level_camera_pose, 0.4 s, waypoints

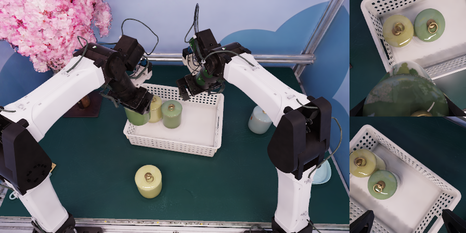R 69 563 536, -22 88 42, 89 0 46, 93. L -119 553 458, 15 95 27, 88 0 -48, 79. Camera 751, 0 80 60, 100 0 0
R517641384478588542589500546093 L470638365515595527588500452079

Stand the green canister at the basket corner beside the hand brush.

R497653386471587540581500559094 L444638348507593536598500482039
